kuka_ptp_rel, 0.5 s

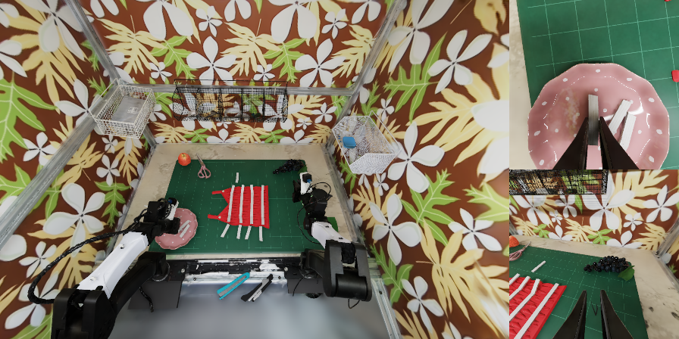R joints -7 66 15 39 -21 -5, 344 -283 156, 95 24 -21, 24 -97 0, 20. L joints -4 48 20 -35 1 2, 194 286 40, 43 -5 -90, -13 -99 -1, 12. Camera -119 -60 880, 60 -3 -80, -2 -100 2

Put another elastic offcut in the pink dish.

R: GRIP(19.4)
L: PTP_REL {A1 0.77, A2 0.09, A3 -0.01, A4 0.08, A5 0.89, A6 0.47}
L: GRIP(25.6)
